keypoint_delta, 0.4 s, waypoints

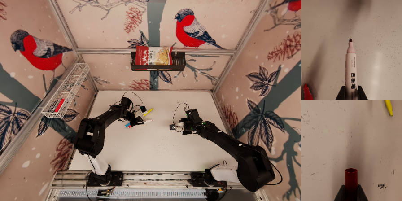R 204 767 406, -33 82 47, -7 -52 85, 16. L -56 769 434, 69 72 5, 28 -20 -94, 15. Camera 874, 1 77 64, 100 -1 0

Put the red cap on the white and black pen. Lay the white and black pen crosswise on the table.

R435489512487458558489467525 L481476503507487488518486459
